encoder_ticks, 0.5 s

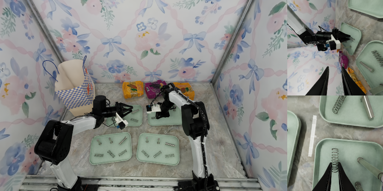R joints 13 130 103 -61 -24 -82, 415 -136 35, -7 41 -91, 99 10 -3, 16. L joints -18 106 58 24 52 113, 399 34 159, 28 -93 -25, -2 25 -97, 30. Camera -103 -56 878, 64 1 -76, -3 -100 -3
2197,3529,3220,1355,1775,1112,16,1842,3254,2712,2323,2644,3328,30

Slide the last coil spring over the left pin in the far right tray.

2194,3433,3223,1325,1743,1329,0,1842,3254,2712,2323,2644,3328,31
